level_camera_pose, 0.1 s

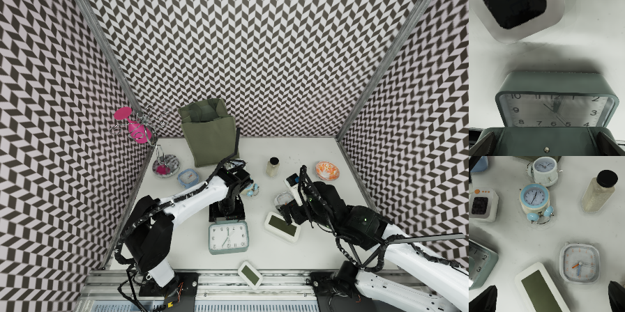R 187 591 270, -35 72 60, 85 -3 53, 92. L -36 698 241, -2 99 -16, 100 3 9, 84. Camera 794, -1 78 63, 100 1 0
R547648318465572560585497553092 L491675310498599484600503509084

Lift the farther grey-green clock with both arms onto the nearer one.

R554658311472585545582498557093 L493676315500600492600501508069
